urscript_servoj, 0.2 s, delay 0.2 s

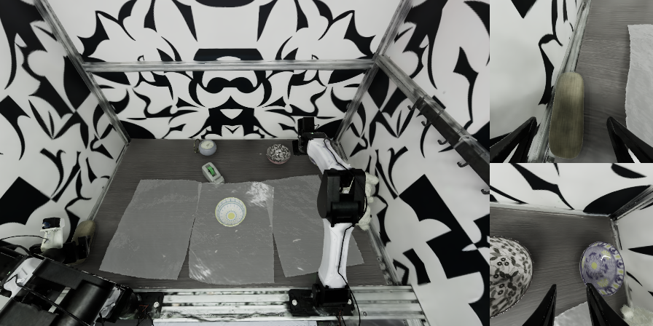R joints 2 127 109 -36 16 -4, 573 -341 117, 57 -26 -78, -8 -96 27, 36. L joints 73 67 31 -20 36 51, 177 529 86, 69 24 -68, 22 -97 -12, 88. Camera -55 -56 800, 62 -1 -78, -1 -100 0
servoj([0.0316, 2.2244, 1.8993, -0.6251, 0.2780, -0.0726]) # right
rq_move(152) # right
servoj([1.2798, 1.1760, 0.5453, -0.3412, 0.6216, 0.8923]) # left
rq_move(1) # left

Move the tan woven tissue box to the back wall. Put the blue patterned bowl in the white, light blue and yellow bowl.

servoj([0.0124, 2.2756, 1.9730, -0.6675, 0.3292, -0.0884]) # right
rq_move(151) # right
servoj([1.3574, 1.2109, 0.5909, -0.4225, 0.6871, 0.9883]) # left
